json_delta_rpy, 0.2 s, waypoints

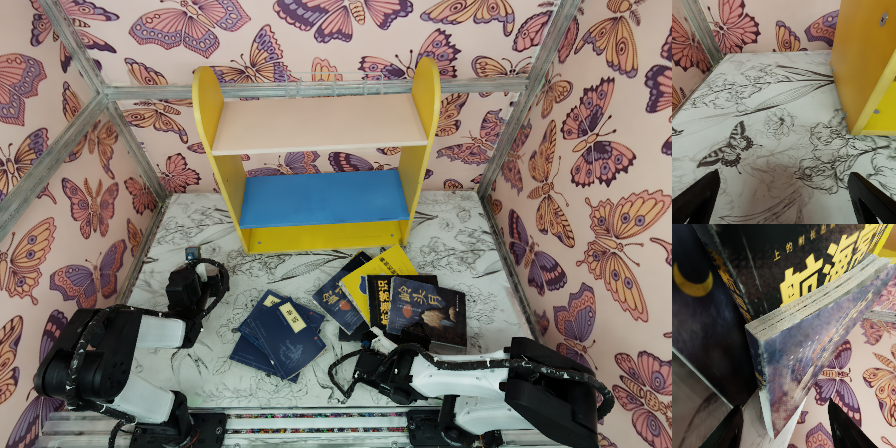R 187 -241 56, 78 -36 -51, 47 -19 86, 60. L 379 314 83, 92 14 -38, 12 -99 -9, 94. Camera -130 -55 882, 64 0 -77, -1 -100 -1

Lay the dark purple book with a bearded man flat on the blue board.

{"right": {"position": {"x": 16.1, "y": 4.5, "z": -3.9}, "rotation": {"roll": 2.9, "pitch": -1.4, "yaw": 0.1}, "grip": 0.63}, "left": {"position": {"x": 0.0, "y": 0.0, "z": 0.1}}}
